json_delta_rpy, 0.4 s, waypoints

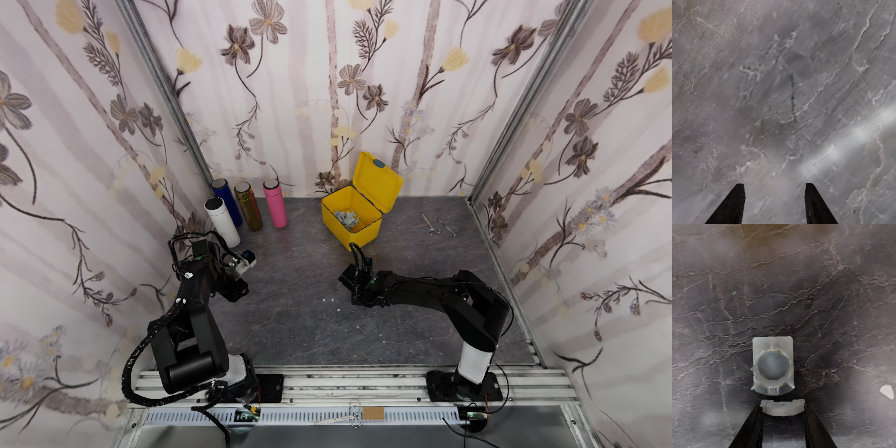R 274 -48 21, 42 -3 -91, -3 -100 2, 28. L 270 362 78, 28 -20 -94, -58 -82 0, 41. Camera -131 62 897, 63 -1 -77, -1 -100 1

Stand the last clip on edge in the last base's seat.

{"right": {"position": {"x": 5.2, "y": 5.1, "z": 2.5}, "rotation": {"roll": 1.3, "pitch": -1.1, "yaw": 0.5}, "grip": 0.23}, "left": {"position": {"x": 0.4, "y": -0.7, "z": 0.9}, "rotation": {"roll": 0.4, "pitch": 0.4, "yaw": -0.1}}}
